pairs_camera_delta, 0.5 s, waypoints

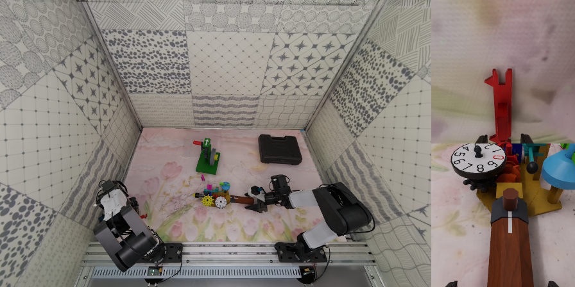R 160 289 872, -88 25 41, 9 -75 65, 60. L -373 335 809, -3 62 79, -37 -74 56, 27. Camera 888, 2 -64 -77

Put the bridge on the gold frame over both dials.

R: position x=-15 y=+0 z=+13 rotation rx=+0.8 ry=+1.7 rz=+0.6 grip=-1 | L: position x=+0 y=+15 z=+16 rotation rx=-0.5 ry=+0.7 rz=+0.5 grip=-1
